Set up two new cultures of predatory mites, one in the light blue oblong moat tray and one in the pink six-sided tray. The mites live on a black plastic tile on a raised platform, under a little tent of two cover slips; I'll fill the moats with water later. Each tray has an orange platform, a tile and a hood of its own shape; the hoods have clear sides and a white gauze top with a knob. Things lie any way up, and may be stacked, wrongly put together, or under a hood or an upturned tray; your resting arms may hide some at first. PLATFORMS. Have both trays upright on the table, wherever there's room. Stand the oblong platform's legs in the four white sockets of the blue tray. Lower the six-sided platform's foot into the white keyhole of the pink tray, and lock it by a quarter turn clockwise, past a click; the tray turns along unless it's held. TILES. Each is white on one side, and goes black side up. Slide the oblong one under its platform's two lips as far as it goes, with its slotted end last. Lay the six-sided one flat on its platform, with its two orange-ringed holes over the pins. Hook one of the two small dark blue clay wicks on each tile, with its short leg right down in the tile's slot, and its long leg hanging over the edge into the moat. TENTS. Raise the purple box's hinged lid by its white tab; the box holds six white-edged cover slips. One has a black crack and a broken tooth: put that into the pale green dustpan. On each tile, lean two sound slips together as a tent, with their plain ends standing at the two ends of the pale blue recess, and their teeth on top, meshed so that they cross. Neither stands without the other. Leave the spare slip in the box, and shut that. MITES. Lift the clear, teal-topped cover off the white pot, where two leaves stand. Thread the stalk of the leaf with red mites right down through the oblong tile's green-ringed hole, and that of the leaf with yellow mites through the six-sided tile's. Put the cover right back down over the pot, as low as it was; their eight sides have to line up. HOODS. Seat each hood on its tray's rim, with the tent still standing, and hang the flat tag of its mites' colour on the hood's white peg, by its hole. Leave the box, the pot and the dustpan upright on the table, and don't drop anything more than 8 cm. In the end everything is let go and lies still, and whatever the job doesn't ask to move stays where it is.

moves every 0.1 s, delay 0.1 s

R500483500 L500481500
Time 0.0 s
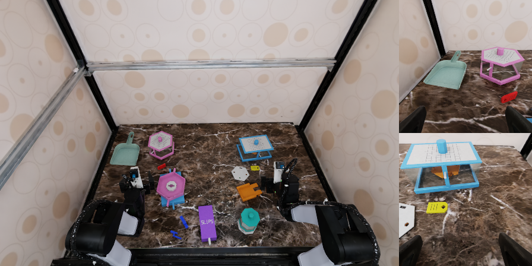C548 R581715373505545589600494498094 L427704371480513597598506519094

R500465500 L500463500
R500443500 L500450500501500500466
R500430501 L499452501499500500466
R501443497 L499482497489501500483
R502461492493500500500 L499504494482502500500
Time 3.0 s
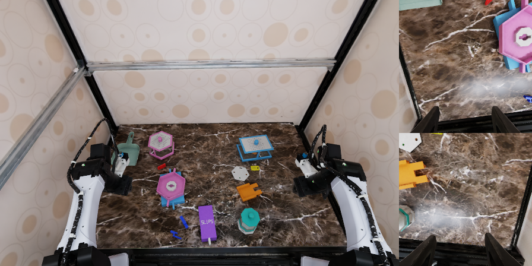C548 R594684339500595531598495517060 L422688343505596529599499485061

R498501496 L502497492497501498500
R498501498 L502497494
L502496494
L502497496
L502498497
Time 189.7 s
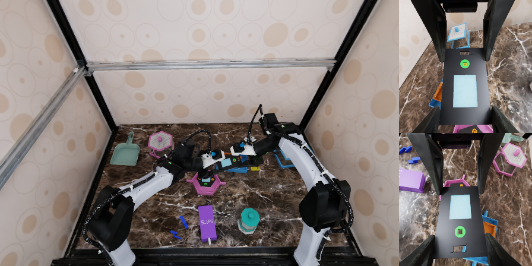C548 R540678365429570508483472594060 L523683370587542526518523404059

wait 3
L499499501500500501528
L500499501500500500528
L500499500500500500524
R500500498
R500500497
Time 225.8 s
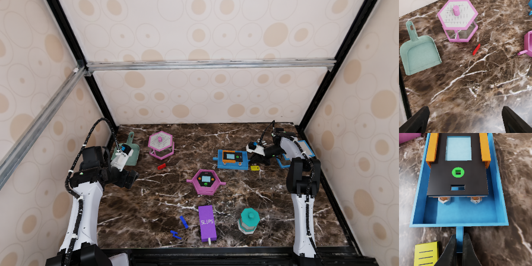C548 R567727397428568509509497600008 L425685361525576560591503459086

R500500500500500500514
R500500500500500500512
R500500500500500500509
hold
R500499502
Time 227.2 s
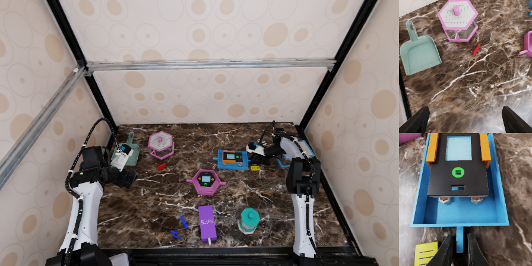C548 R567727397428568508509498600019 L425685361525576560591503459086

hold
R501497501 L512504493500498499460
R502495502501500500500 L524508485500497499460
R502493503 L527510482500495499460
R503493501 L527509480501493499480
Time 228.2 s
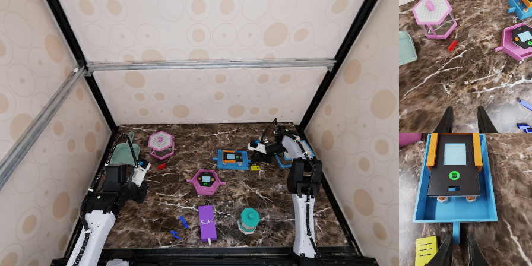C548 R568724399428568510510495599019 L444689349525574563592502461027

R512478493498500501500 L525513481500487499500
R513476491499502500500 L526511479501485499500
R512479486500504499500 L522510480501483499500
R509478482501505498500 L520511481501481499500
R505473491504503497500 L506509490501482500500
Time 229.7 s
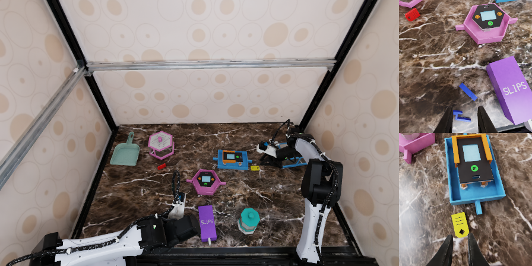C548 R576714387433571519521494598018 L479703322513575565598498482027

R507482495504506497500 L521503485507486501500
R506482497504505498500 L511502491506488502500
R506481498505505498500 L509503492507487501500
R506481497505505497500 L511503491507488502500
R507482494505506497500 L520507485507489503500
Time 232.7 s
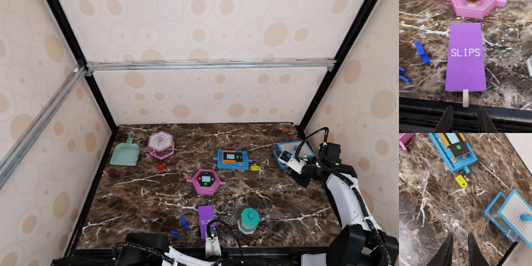C548 R590688358469575558557467575018 L507718301495568573599496510027

R508488494504507498500
R507490494503506498500
R507489494503506498500
R507490494503506498500
R506491494503505498500
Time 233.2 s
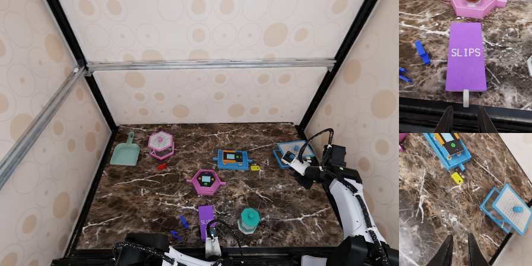C548 R592686356474575561560463571018 L507718301495568573599497510027

R505492496503504498500
R504494499503504499500
R503495500502503499500
R503495500502503499500
R503494501503503499500
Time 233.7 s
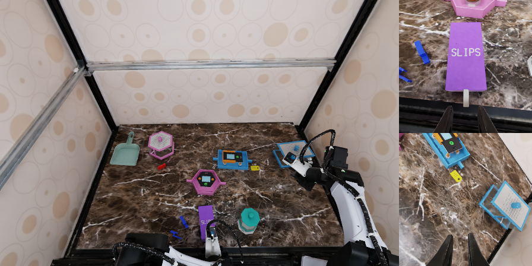C548 R593685354476575562562463569018 L507718301495568573599496510027

R502494501503502499500
R501496502
R501497503
R501499503
R500499502
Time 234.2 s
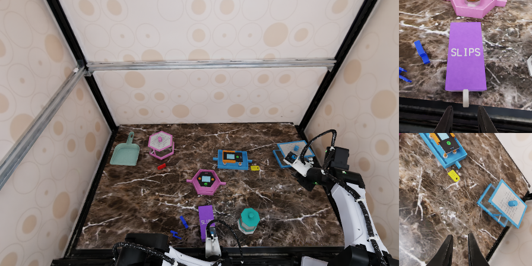C548 R593684354478574564563461567018 L507718301495568573599496510027

hold
hold
hold
hold
hold
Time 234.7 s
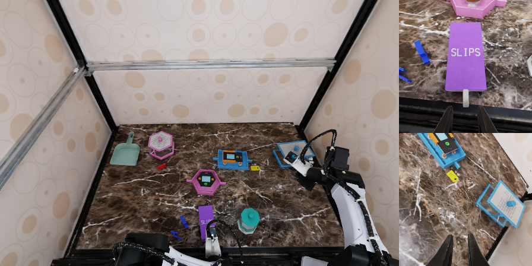C548 R593684355478573564563460567018 L507718301495568573599496510027

L499505503
L499509506
L499511507
L502508506
L502506507
L502506507
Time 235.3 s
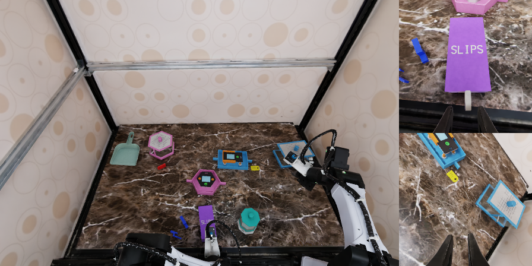C548 R593684355478573564563460567018 L507721301495568573600497509027

L501507508
L501508508
L501507508
L501504506
L502501505
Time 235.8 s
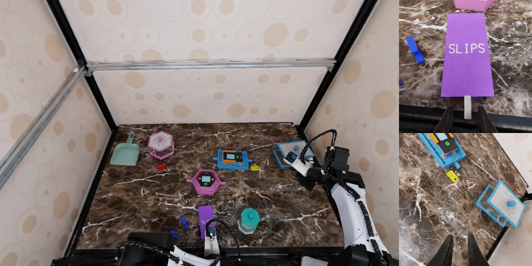C548 R593684355478573564563460567018 L507724303495569573600497509027

L502499504
L501499504
L501499504
L501499504
L501499504
L501499503
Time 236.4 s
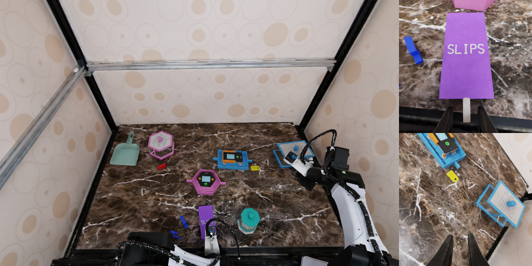C548 R593684355478573564563460567018 L507725303495569572599497510027

L501499501
hold
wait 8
L501499500500499500495
L501499500500499500495
L501499500500499500490
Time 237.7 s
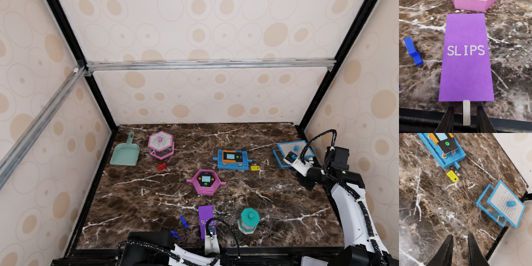C548 R593684354478573564563460567018 L507725304495569573599497510024

L500498500500499500490
L499498500500499500491
L499499500500500500493
L499499500500500500494
L499500500500500500495
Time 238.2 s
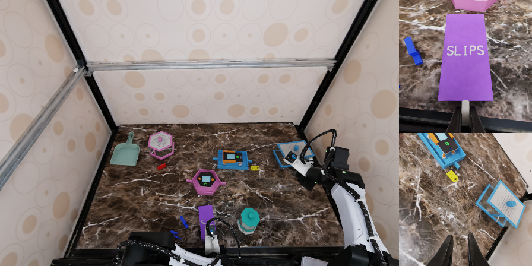C548 R593684354478573564563460567018 L507725304495569573599497510008

L500500500500500500495
L500500500500500500495
L500500500500500500505
hold
hold
hold
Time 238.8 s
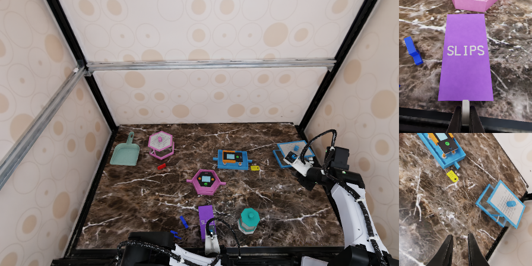C548 R593684354478573564563460567018 L507725304495569573599497510008

hold
L499492502494500499500
L499485503488500498500
L499478505482500497500
L499473506478501497500
L498472507477502497500
L498473507477502497500
L498473508476503497500
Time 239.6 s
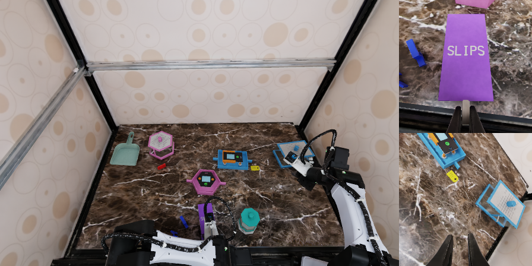C548 R593684354478573564563460567018 L507716306496584554599496513008

L498474508476503497500
L497475509476504497500
L497476509477504496500
L497477510477504496500
L496478511477504496500
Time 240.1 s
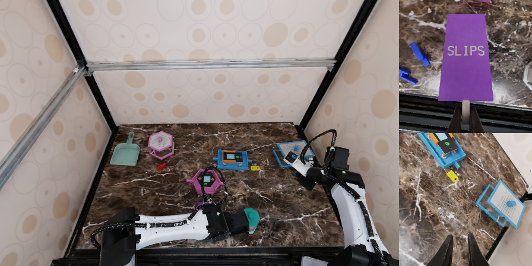C548 R593684354478573564563460567018 L507708311498595531599497515008

L497479512477504496500
L497481512477504496500
L498482512477505496500
L497483512477505496500
L499489506484505497500
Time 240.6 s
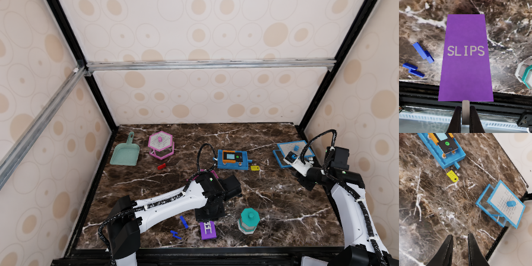C548 R593684354478573564563460567018 L506700318502600502599498517008

L499494500490505497500
L500498496495504498500
L501498495496503498500
L502498495497502498500
L502498495497502498500
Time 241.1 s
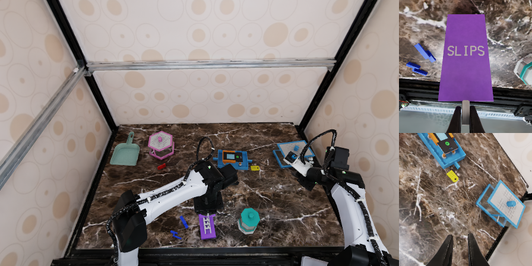C548 R593684354478574564563460567018 L505698320503600494599498515008

L502498495497502498500
L502498495497501499500
L502499495
L502499495
L501499496
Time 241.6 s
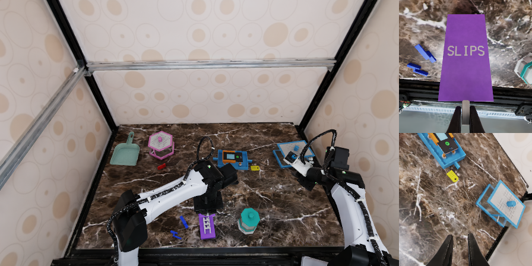C548 R593684354478574564563460567018 L505698320503600493599498513008

L501499496
L501499496
L501499496
L501499497
L501500498
hold
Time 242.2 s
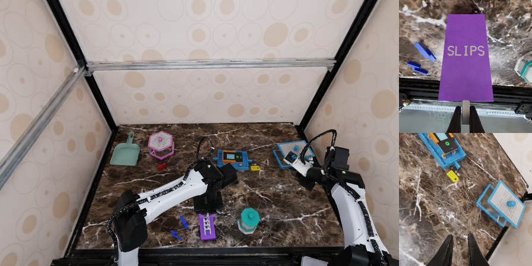C548 R593684354478574564563460567018 L505698320503600492599498513008

hold
hold
L501500500500500500517
L500500500500500499517
L501501502501500499511
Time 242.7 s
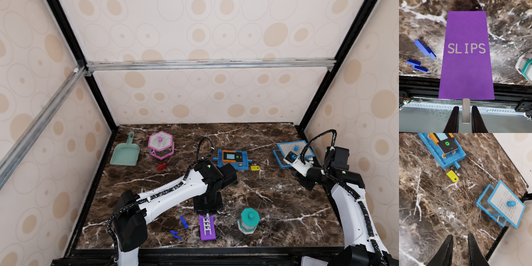C548 R593684354478574564563460567018 L505698318503599489599499513018

L501501507504500500500
L501502508505500500500
L501502508504500500500
L501502507511500501500
L501502506517500502500
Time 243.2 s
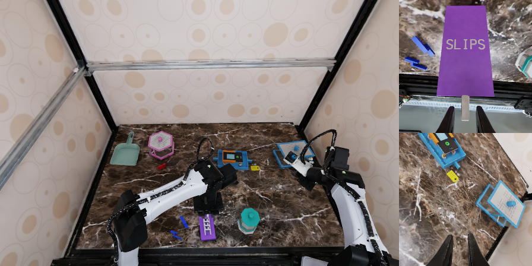C548 R593684354478574564563460567018 L506698318504599489599498513023

L500501504523500503500
L499496506527499502500
L498493510530497501500
L498493513532496501500
L498494514533496501500
